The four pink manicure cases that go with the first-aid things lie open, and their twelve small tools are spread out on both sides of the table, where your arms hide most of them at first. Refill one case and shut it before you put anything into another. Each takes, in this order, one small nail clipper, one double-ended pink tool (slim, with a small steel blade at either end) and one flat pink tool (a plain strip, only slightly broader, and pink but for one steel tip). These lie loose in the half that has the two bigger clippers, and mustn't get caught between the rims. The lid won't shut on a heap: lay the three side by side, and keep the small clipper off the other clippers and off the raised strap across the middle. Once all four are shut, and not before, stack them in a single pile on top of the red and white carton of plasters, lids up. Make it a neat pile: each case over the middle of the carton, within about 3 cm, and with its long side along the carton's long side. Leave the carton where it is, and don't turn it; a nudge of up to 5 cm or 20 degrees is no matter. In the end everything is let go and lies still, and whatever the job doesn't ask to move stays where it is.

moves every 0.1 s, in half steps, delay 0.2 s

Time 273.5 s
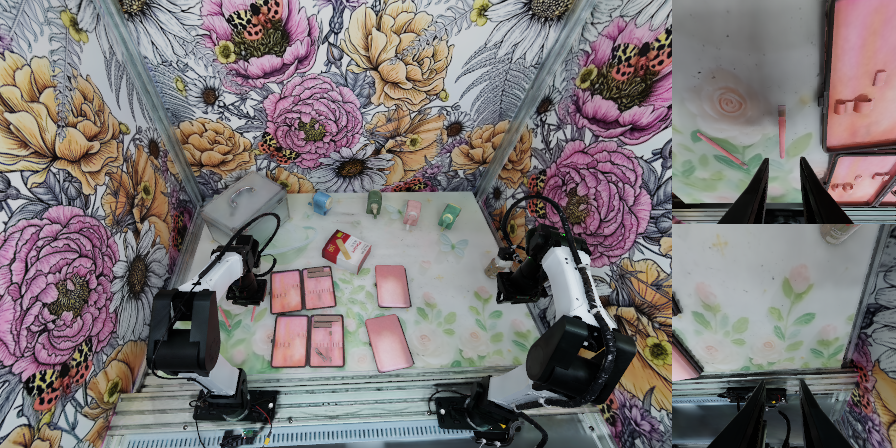C550 R616689338500600500600500497033 L440716348498600501600502499030

hold
hold
hold
hold
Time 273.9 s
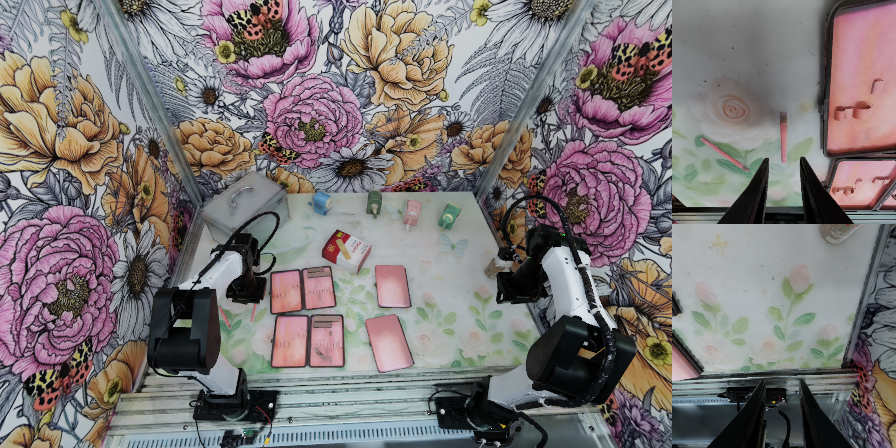C550 R616689338500600500600500497033 L440716350498600502600502499030

hold
L501510497
L499522496
L498538494
L499552490
L498550488
L500540494
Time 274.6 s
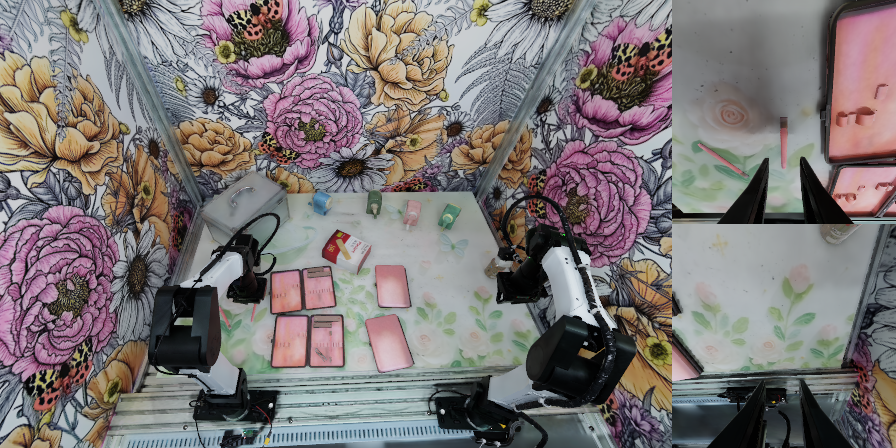C550 R616689338500600500600500497033 L440719350498600503600502499030

L499528498
L499524496
L499520492
L501516489
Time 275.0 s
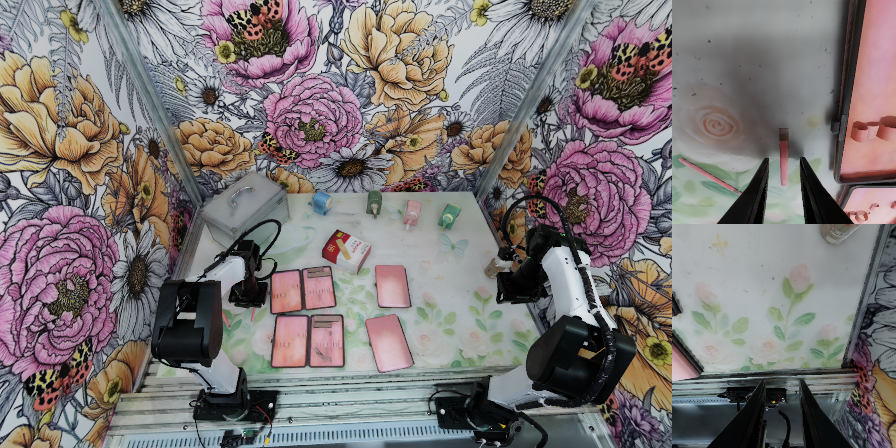C550 R616689338500600500600500497033 L440724350498600503600502499030

L500512487496498499495
L500510487496498499495
L500510487496498499492
L500510487496498499492
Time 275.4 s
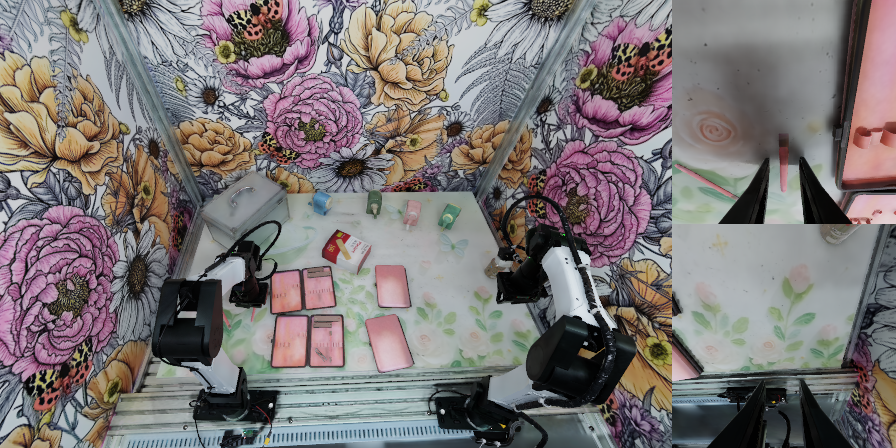C550 R616689338500600500600500497033 L440725350498600503600502499028

L498510488496500499492
L498510486496500501492
L498510486496500501492
L500510485496500501494
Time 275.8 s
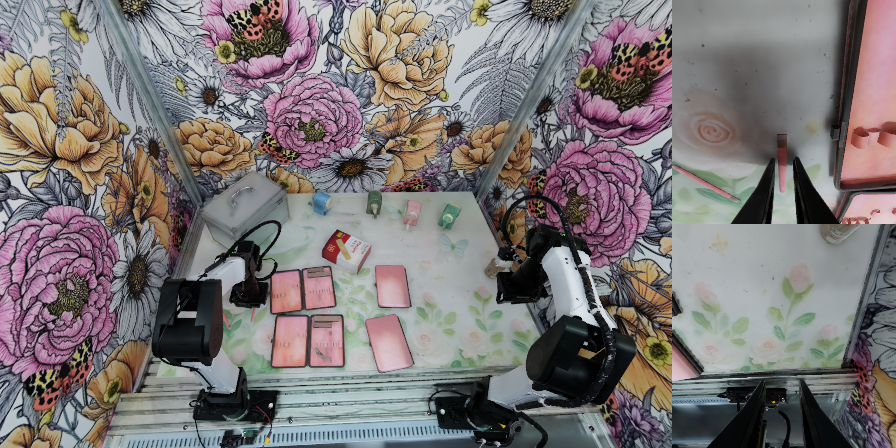C550 R616689338500600500600500497033 L440725351499600504600501499017

L500510485496500499495
L500510485494500500495
L500510485494500500495
L500510485494500500495
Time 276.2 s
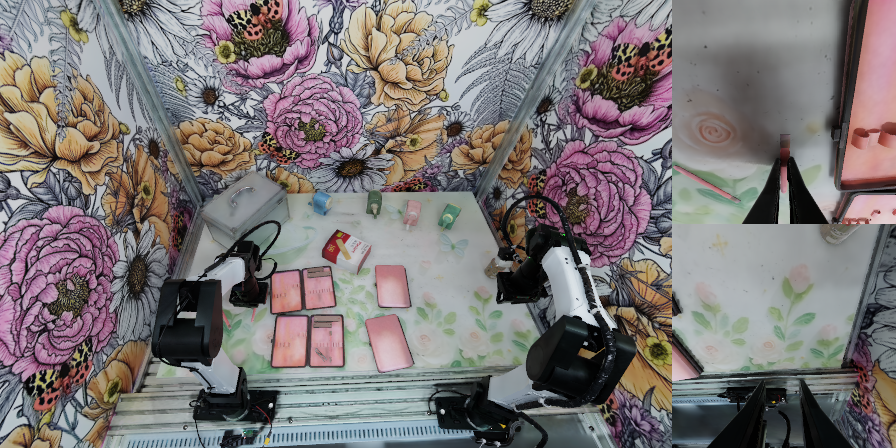C550 R616689338500600500600500497033 L440725351499600504600501499008

L500510485494500500495
L500510485494500502506
L500510485
L500508487
L500508487
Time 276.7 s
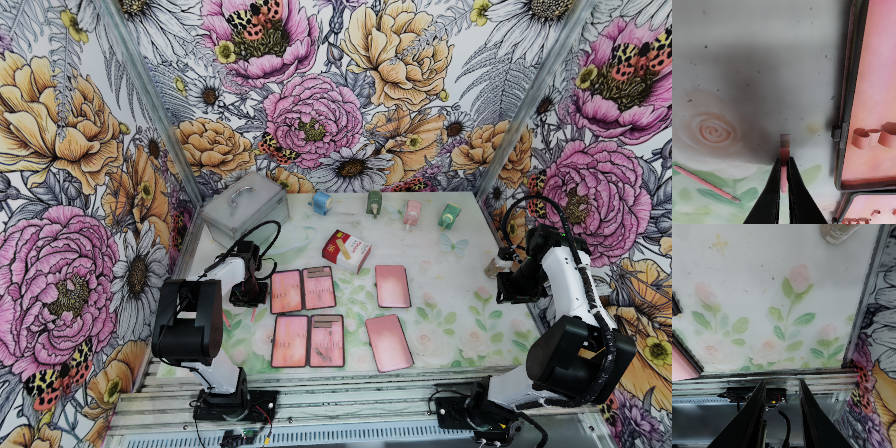C550 R616689338500600500600500497033 L440725351499600504600501499008

L500508487
L500508487
L500508487
L500508487
L500508487
L500508487
L500508487
L500494487
L500478487
L502444479492492501500
L504408472489482499500
L549402463494472502500
L592410452499466503500
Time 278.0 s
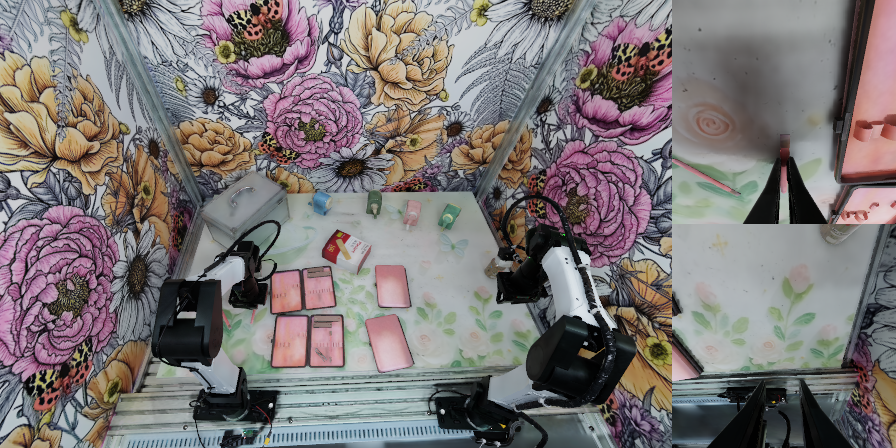C550 R616689338500600500600500497033 L440723348499600500600501500008

L635436436500474500500
L648452438504476499500
L651466446507478496500
L656472450508480493500
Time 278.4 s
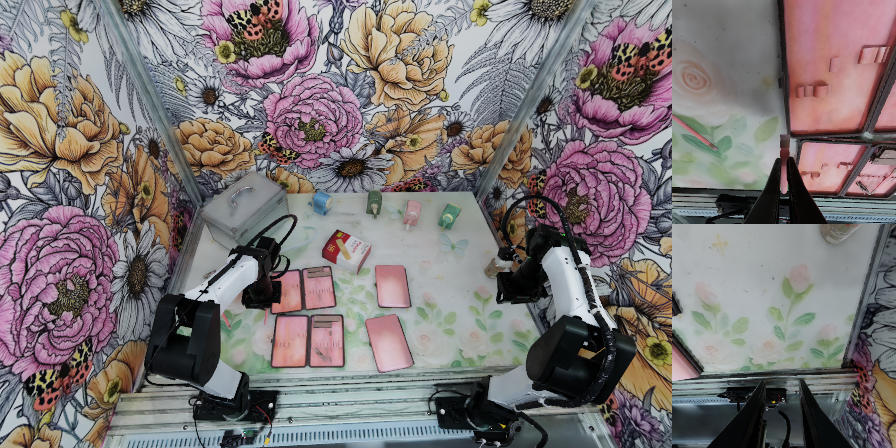C550 R616689338500600500600500497033 L455713342497600499600503507008

L658480450508482491500
L661486453508484491500
L664500461508494487500
L668506468511502482500
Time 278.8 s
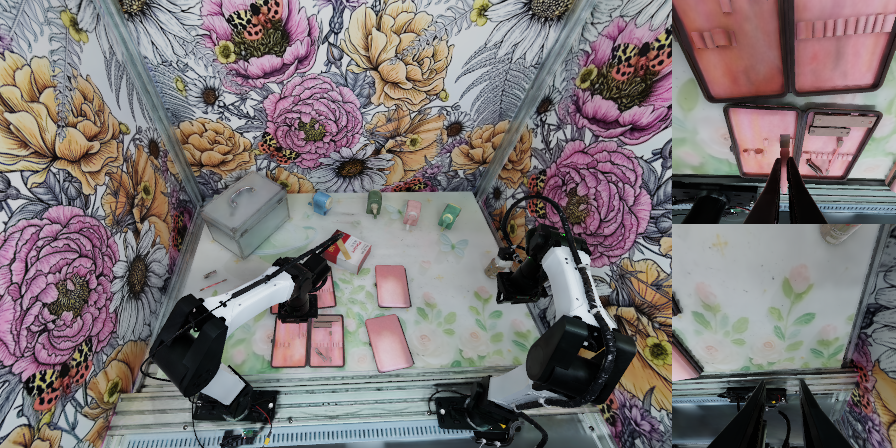C550 R616689338500600500600500497033 L481711332498600501600501507008

L625522477508504487500
L584534480504504492500
L531534484500500500500
L503528489497498505500
